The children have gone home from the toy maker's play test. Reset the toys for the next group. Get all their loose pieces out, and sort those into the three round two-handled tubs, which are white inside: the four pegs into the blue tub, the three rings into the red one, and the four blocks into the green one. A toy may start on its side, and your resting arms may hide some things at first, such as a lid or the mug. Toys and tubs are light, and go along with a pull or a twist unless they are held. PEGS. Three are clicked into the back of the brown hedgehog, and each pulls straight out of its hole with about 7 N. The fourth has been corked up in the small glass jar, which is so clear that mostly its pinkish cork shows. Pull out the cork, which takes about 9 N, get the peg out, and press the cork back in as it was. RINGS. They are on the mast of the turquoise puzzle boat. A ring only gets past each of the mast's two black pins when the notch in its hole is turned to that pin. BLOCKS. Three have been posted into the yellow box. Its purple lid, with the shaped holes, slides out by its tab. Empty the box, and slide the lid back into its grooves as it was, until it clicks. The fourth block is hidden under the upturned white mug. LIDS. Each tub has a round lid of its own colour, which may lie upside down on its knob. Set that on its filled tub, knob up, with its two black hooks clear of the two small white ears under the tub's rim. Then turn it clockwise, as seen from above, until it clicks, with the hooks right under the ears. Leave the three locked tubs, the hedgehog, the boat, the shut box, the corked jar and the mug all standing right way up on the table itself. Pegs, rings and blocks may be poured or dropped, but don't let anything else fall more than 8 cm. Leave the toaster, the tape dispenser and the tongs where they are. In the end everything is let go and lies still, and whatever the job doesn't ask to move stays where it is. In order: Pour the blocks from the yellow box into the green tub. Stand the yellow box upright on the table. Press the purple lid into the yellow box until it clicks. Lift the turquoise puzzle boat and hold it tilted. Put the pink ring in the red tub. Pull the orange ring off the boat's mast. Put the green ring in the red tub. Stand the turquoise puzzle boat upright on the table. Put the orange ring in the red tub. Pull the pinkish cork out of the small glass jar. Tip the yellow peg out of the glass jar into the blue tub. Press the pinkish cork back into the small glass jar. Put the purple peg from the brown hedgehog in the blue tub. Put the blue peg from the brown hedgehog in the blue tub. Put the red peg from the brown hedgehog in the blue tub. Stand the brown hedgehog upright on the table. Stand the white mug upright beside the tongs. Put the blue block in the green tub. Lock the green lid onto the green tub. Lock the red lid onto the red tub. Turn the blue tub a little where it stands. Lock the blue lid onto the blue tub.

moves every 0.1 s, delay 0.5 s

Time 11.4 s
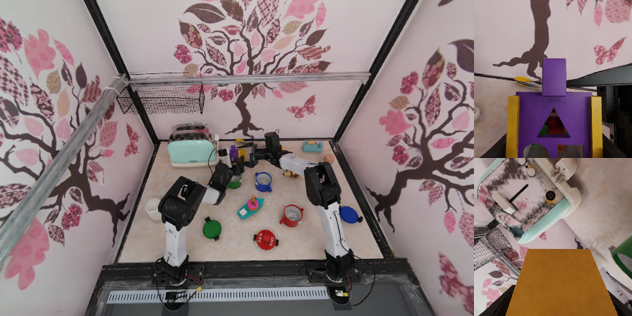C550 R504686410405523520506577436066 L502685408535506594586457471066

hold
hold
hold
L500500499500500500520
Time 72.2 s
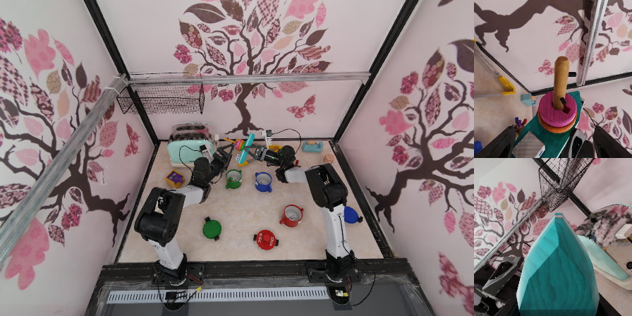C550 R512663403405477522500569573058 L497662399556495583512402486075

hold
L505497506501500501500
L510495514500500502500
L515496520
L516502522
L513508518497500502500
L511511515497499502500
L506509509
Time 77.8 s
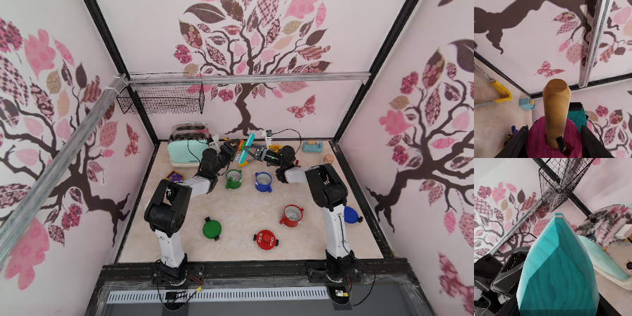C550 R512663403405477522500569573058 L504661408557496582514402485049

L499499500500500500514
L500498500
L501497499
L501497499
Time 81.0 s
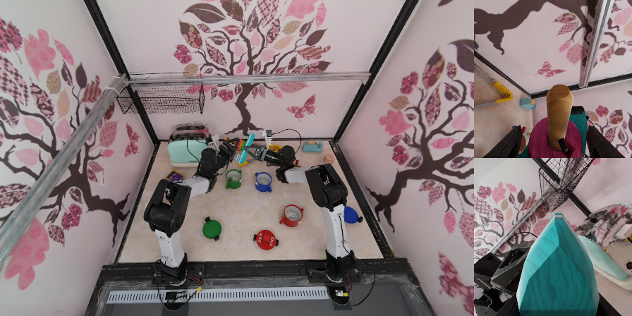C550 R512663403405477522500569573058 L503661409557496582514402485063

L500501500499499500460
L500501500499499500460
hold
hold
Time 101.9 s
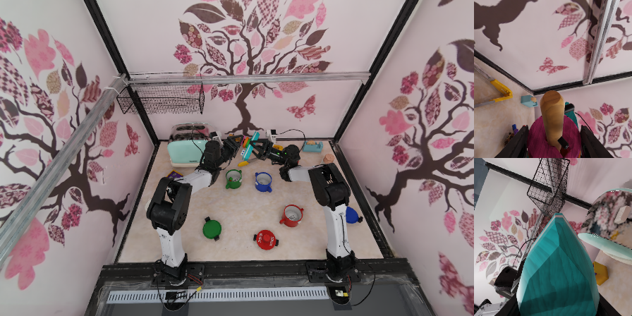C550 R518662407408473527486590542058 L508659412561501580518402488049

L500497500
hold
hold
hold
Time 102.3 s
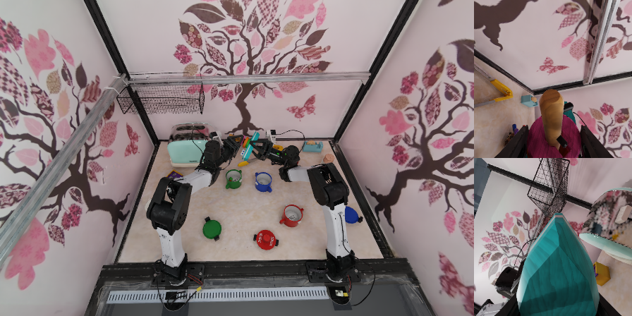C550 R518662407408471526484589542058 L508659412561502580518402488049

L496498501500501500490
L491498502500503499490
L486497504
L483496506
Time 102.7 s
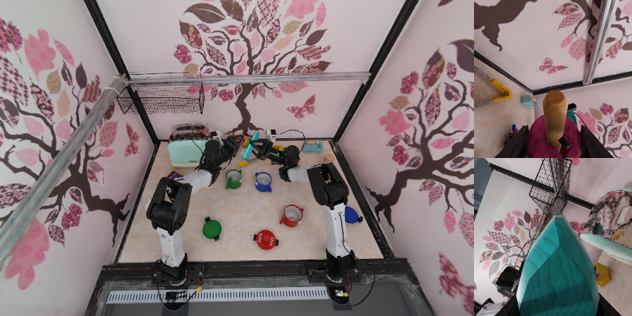C550 R518662407408471526484589543058 L508658413561501580518402488049

L484496506
L485496507499500500490
L491499505
L496500502
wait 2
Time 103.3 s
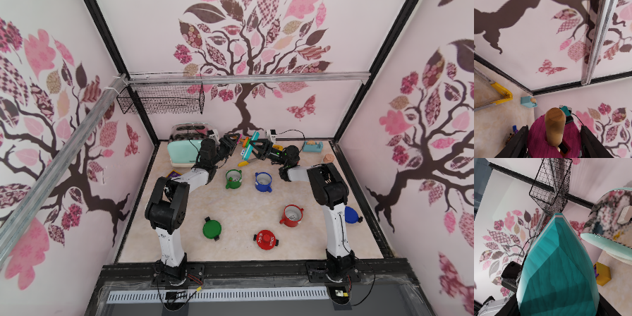C550 R518662407408471525484589543058 L503657414562500579517402487049

hold
L499502501
L499501501
hold
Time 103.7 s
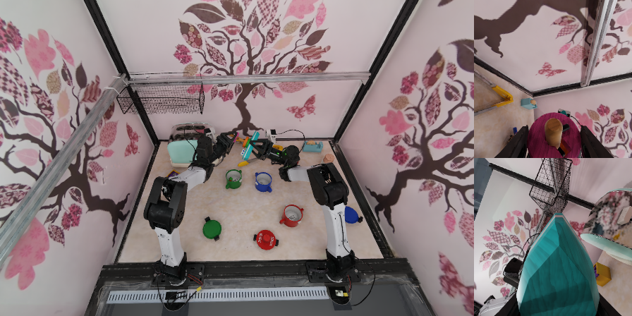C550 R518662407408471526484589543058 L500656415562500579517402487049

L499501500
L499501500
hold
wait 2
R500500500510503496490
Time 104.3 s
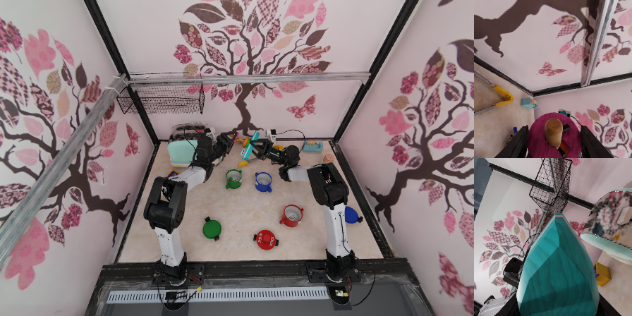C550 R518662407408471526484589543058 L501656415562501579517402488049

R500500500520506492490
R500501501534511486490
R500500501543513482490
R501499501550516479490
R501498501553517478490
R501496500551517478490 L501498499
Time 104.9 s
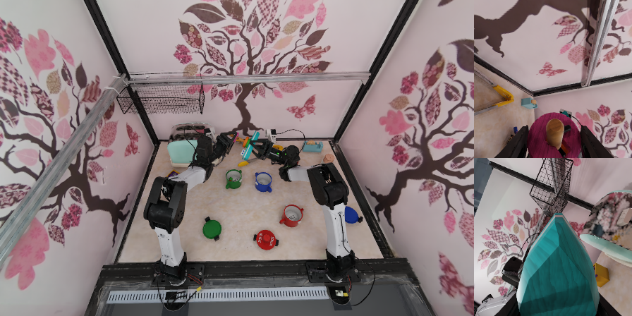C550 R518662407408471525487586550058 L500656415562501579517402488049

R502495500548517479490 L501498499
R503494500540515482490 L501498499
R503494500534513485490 L501497499
R502494500523510489490 L501498499
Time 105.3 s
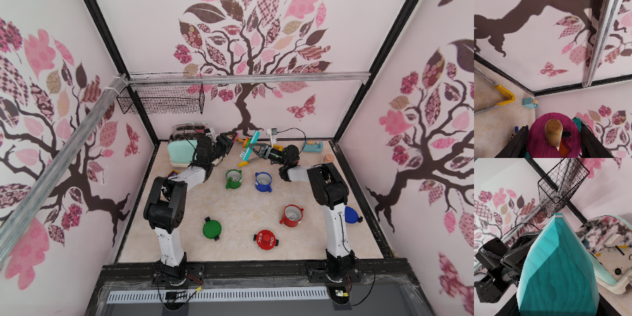C550 R518662407406476525508555583058 L500657416561502579517402490049

R502495500515508493490 L501498500
R501495499507505496490
R501495499502504498490
R501495499499503499490
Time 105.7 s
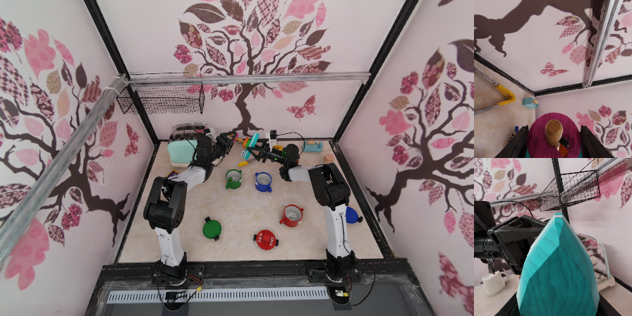C550 R518662406405481526525510596058 L500657416561502579517402489049

R501495499498503499490
R501496499497503500490
R501496500497502500490
R500497500
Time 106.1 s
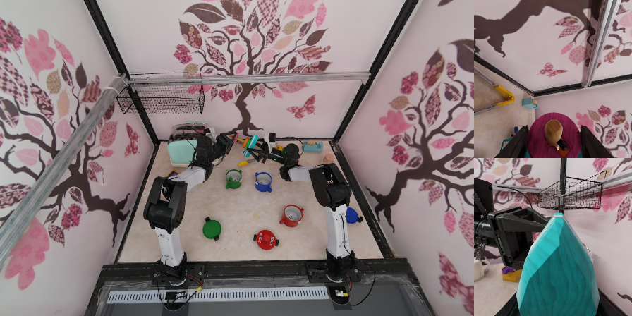C550 R518662406406482528529494596058 L500657416561502579517402489049

L500503500
L500503500
L501503499
L501503499
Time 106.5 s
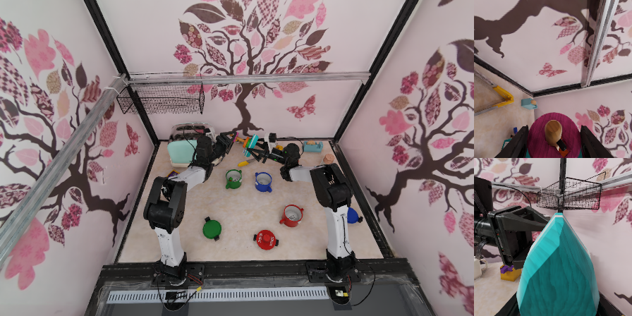C550 R518661406406483529531494595058 L500656416561500579517402487049

L500503500
L500503500
L496501502
L491498504500500501490
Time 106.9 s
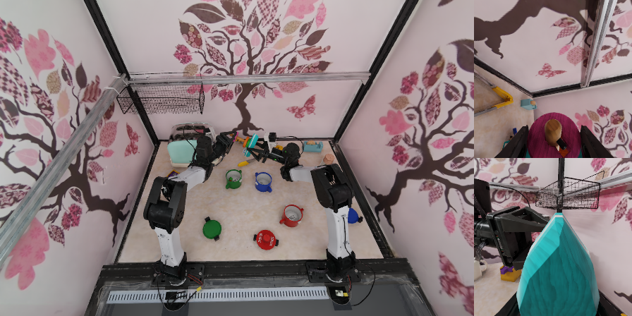C550 R518661406406483530531495595058 L500656416561500579517402487049

L487497506
L483495508
L481493509
R501498501 L481492510
L481492510
L481493510500500502490
L487495508
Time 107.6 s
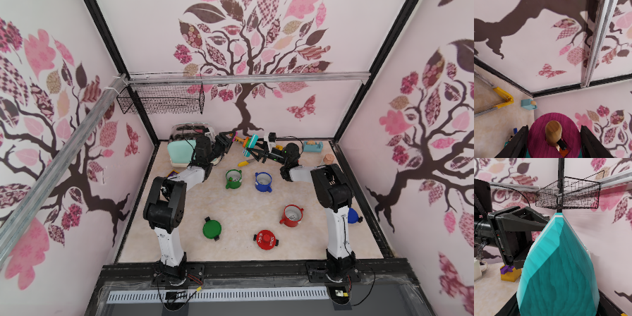C550 R518661406406484530531496595058 L497656416561500579517402488049

L492498506
L498503504
L499503503
L498503504
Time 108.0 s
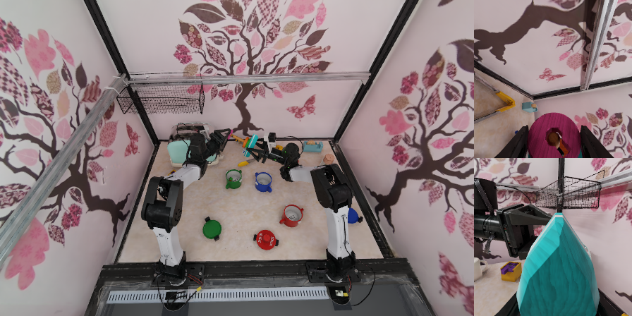C550 R518661406406483530531496595058 L492653419561500580517402487049

L498503504
L498503503
L498504503
L498504502
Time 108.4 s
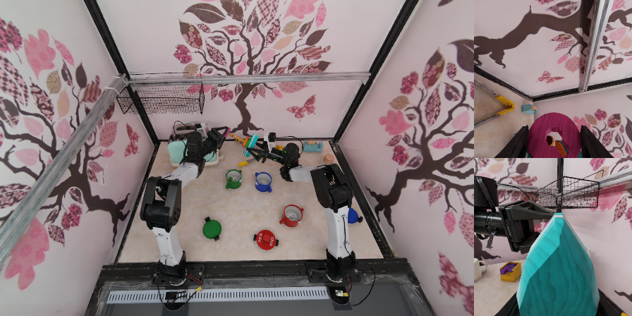C550 R518661406406483530531496595058 L490652419561500580517402487049

L499502501
hold
hold
hold
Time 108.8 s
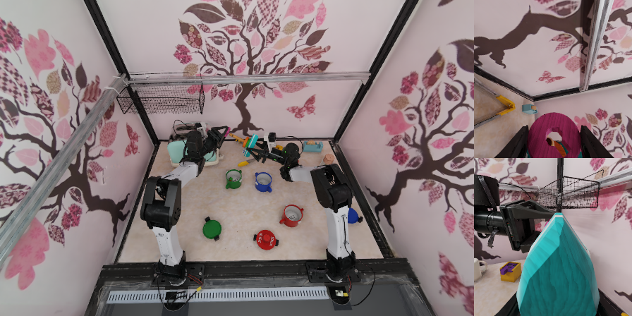C550 R518661406406483530531496595058 L490652420561501579518402487049

L494497493501501500490
L489495487502503501490
L482494477504505503490
L478491467507506505490
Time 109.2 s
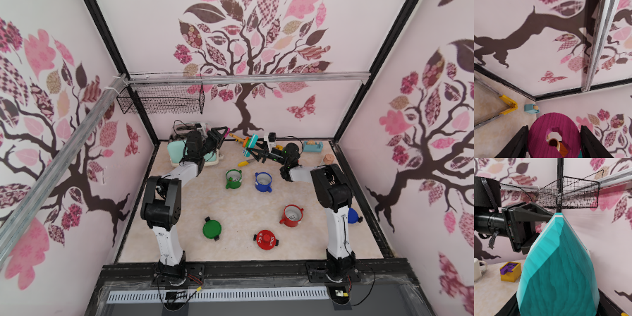C550 R518661406406483530531496595058 L490653420561502579519402488049

L482484455512509507490
L487479448517512509490
L500485441522515513490
L510493438525516516490
L525502437527518518490
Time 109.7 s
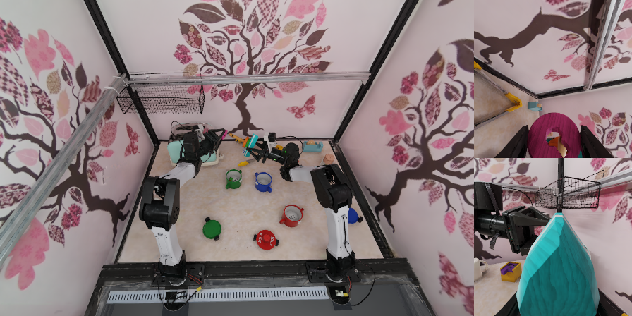C550 R518661406406483530531496595058 L484657417562505578521403490049

L535506438529518519490
L545509442530519519490
L554511443529520519490
L556513448528518518490
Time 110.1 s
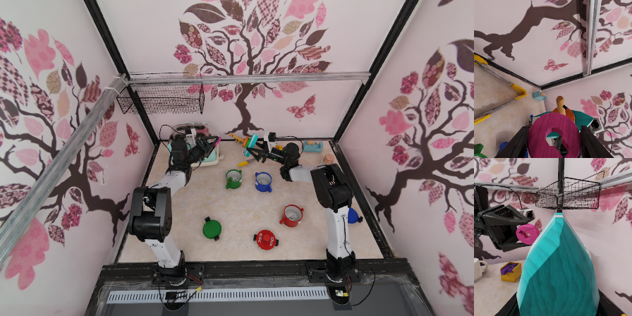C550 R518660406406483530531496595058 L480656402570502571528408474049

L555515452527516517490
L555517455526515515490
L554519459525513515490
L553521463523511514490
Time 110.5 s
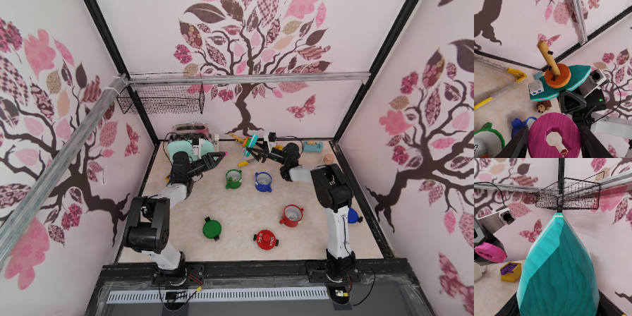C550 R518660406406483530531495595058 L492663385582502557537422449049

L553526466521510514490
L554533469519510515490
L554537471517509515490
L554535473517509514490
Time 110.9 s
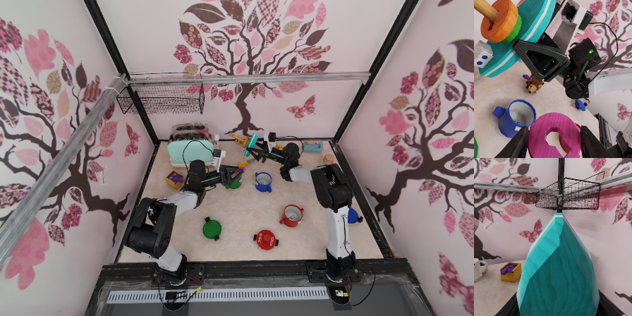C550 R518660406406483530531495595058 L512669370592505538534442426049

L554529476517509513490
L551526478516508512490
L549525479514508511490
L542525482512506510490
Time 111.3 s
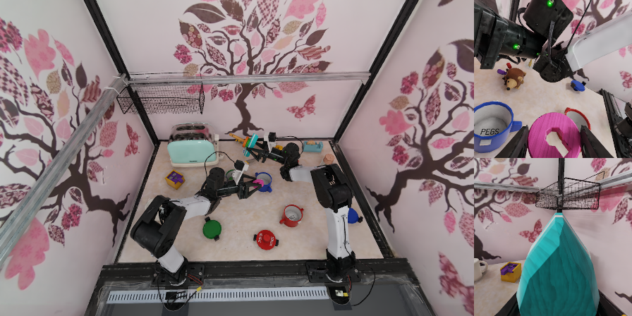C550 R518660406406483530531495595058 L531678357596513525528462412049

L537525484510505510490
L532523486509504509490
L531522487508504509490
L529522487506504508490
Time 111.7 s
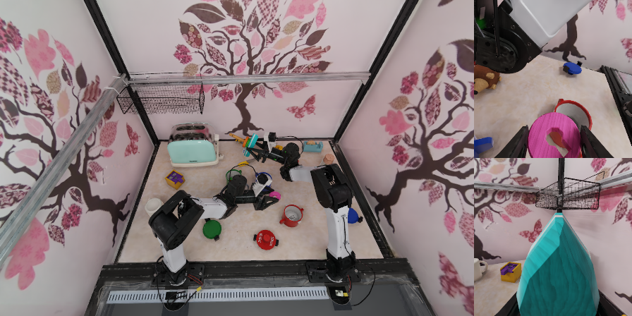C550 R518660406406483530531495595058 L549687349597521515519479404049

L527522486505504507490
L517523489503503506490
L509522493501501504490
L503515496
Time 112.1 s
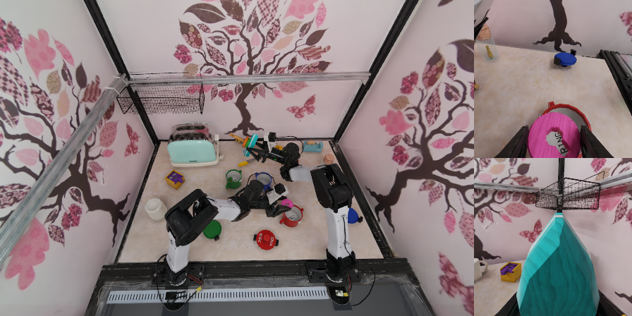C550 R518660406406483530531495595058 L561694344596528510513490401049

L502508497
L502502498
L501500498
L501500498
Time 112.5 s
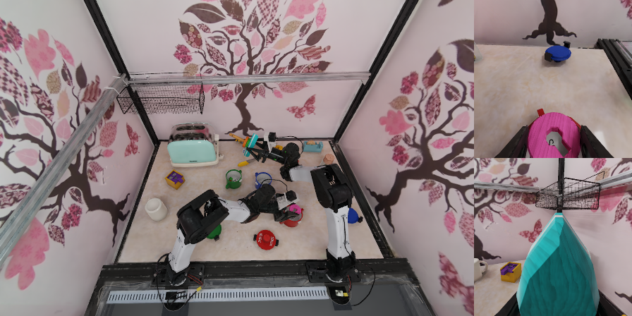C550 R518660406406483530531495595058 L568700340594532506508495400049

hold
hold
hold
L500501498
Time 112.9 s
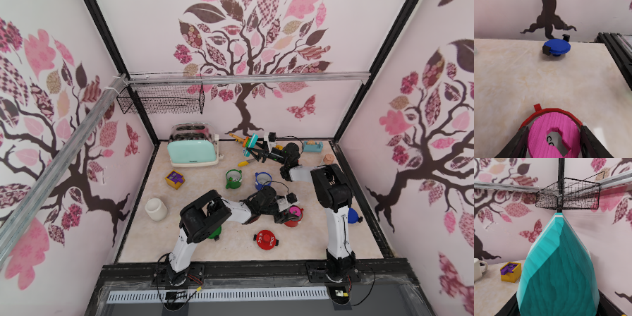C550 R518660406406483530531495595058 L568702340594534506509494401049

L500502498
L499502498
L499502499
L499503499
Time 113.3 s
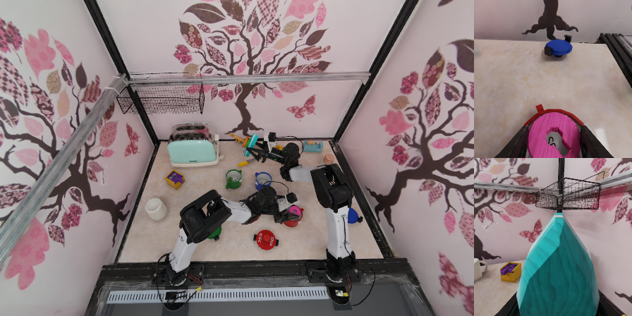C550 R518660406406483530531495595058 L568702341594533507509495401049

L499503499499500501518
L499503499499500501518
R509497500501501497490 L498494499499500500516
R518492499502501493490 L498485498
R532486495502503490490 L489477495496497497500
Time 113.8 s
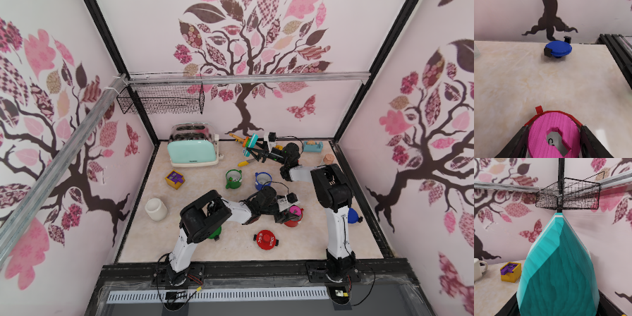C550 R518660406406483530531495595058 L569702340594533507509495401049

R545477492502505488490 L481469491492494493500
R550476482502507488490 L471459491487487486500
R548482476501507489490 L467450495484482479500
R544496462500507492490 L460441506477473471506
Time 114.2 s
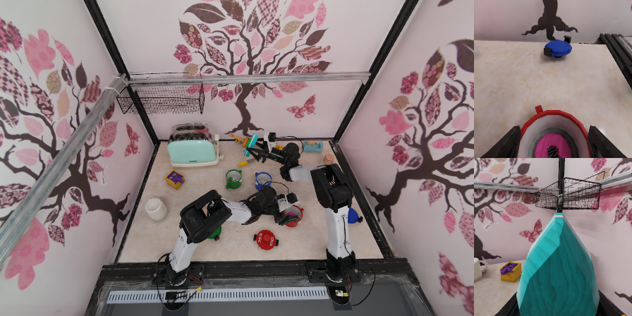C550 R518661406406485530531495595058 L568702340594533507509495401065

R542506454499507494490 L456432516471466466506
R536512445501507498490 L458423529465463462506
R532509442505506501490 L462418538462464459500
R522505445509505503490 L469422549461469460500
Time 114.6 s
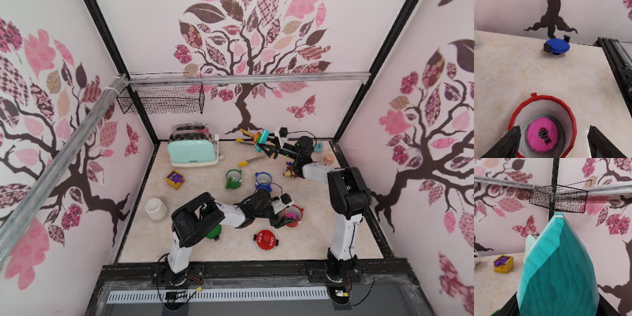C550 R534650403408491537538486591058 L559699336594530512518482403065

R517502451511504504490 L471433556459474463500
R510498463511503504490 L479444558462481468500
R508498472509503504490 L486446556465487471500
R506496485506503503490 L491454548472493475500
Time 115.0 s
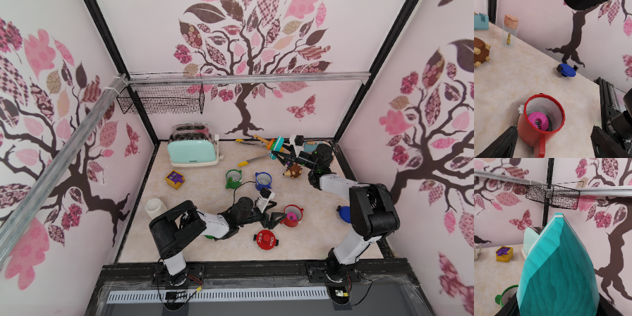C550 R547652387411495545545485588058 L548682339592511537537447424073

R504497492503502503490 L494463542477496480500
R503498496501502502490 L497478532483499486500
R503501498 L500488525488500491500
R503504498 L500495515492501496500
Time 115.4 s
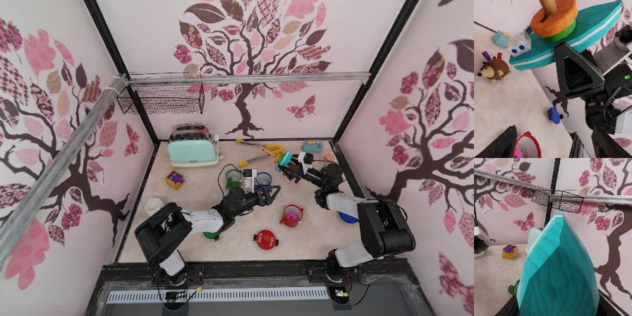C550 R550654373412488545547478585058 L541664357582499557527414458073

R503504498498502501490 L500495508495501498500
R502504499 L500493504
R502502499 L500492504
L499491504
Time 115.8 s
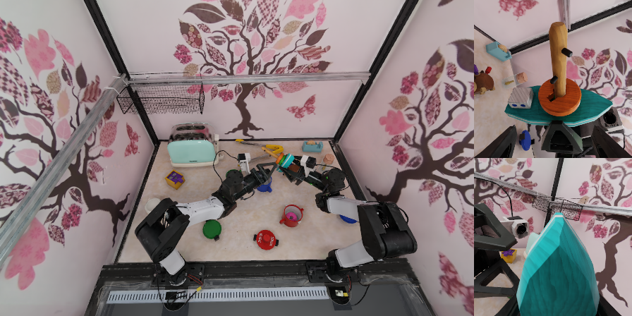C550 R551652372412485545548474584058 L539654369578494562512404475073

L499490504
L499492503
L499495502
L499498501
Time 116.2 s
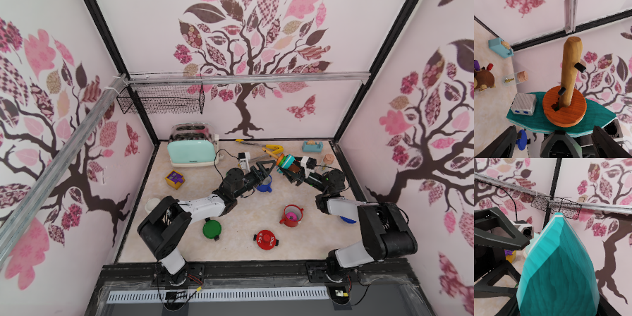C550 R551653371413485547549476584058 L540656370579496562511403479073

L499498500
L499497500
L500497500
L500497500
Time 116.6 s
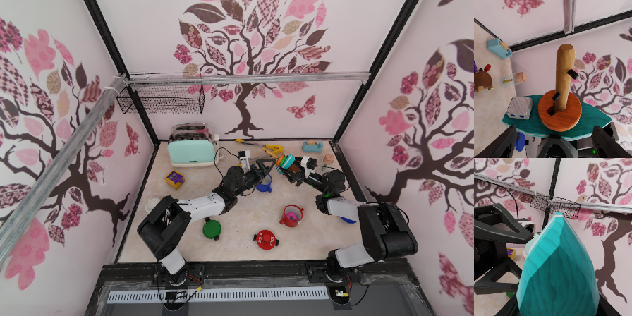C550 R551653371413485547549476584058 L540654371579495561511403479073

L500497500
L499498499
hold
hold
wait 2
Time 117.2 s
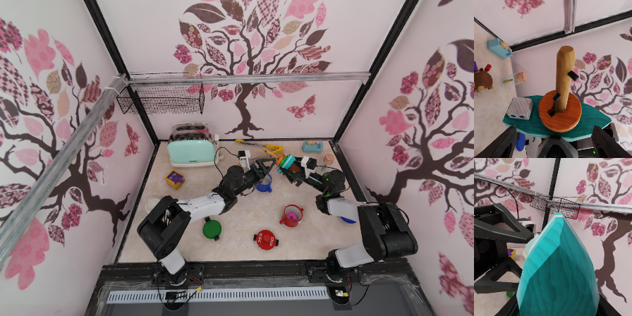C550 R551653371413485547550476584058 L540654371579496561511403479073

R500500500504501497490 L500499499
R500500500509502494490 L500499500
R500500500509502494490 L505496503502500499500
R499500500506502496490 L511493507
R499500501503501497490 L518492512
R499501501 L523497515
R499501501 L522509514
R499502501 L519516512498499503500
R499502501 L514517507498499503500
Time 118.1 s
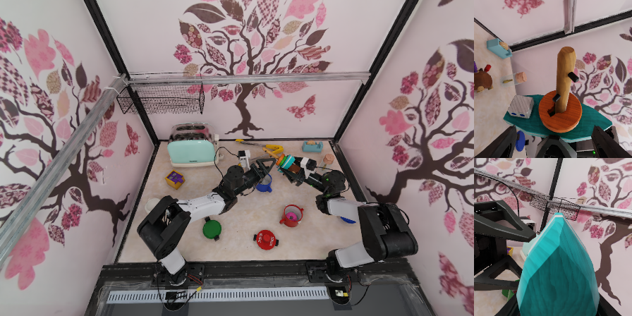C550 R551653371413485547550470581058 L540652372579494561510403478073

L511515504498500503500
L507513502498500503500
L507512502499500503500
L507513502499500503500
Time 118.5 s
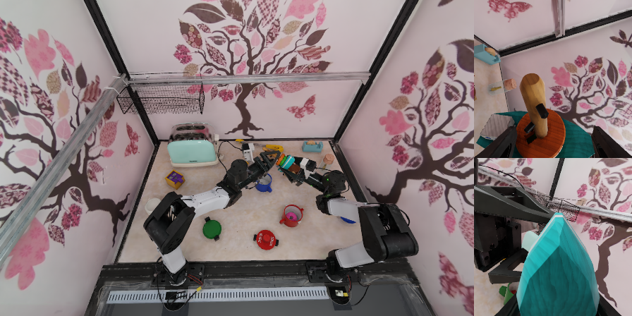C550 R551653371413485547550467580058 L544647376579490561507403475073

L506513502499500503500
L506511502
L504508500
L502504500
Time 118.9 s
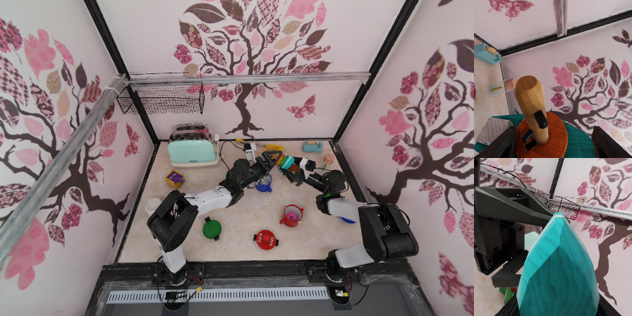C550 R551653371413486548550468581058 L545648377579491561507403476073

hold
hold
hold
hold
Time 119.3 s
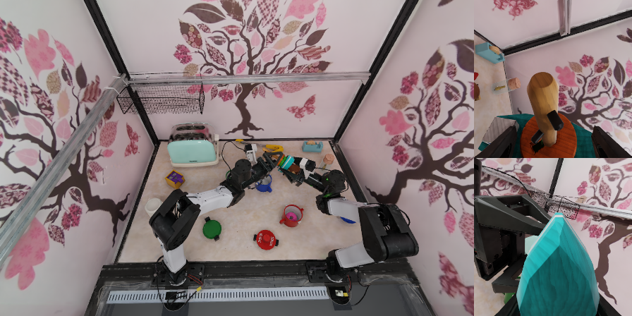C550 R551653371413486548550468581058 L547651377579493561510403477073

L500499500500499500460
L500499500500499500460
L500500500500500500460
L500499500500500499460
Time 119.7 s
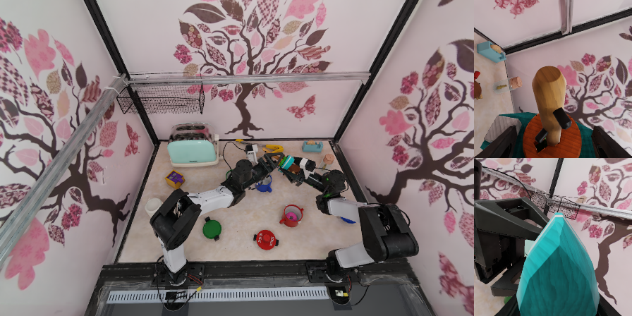C550 R551653371413486548550468581058 L547652377579494561510403477073

L500499499500500499460
L500499499500500499460
hold
hold
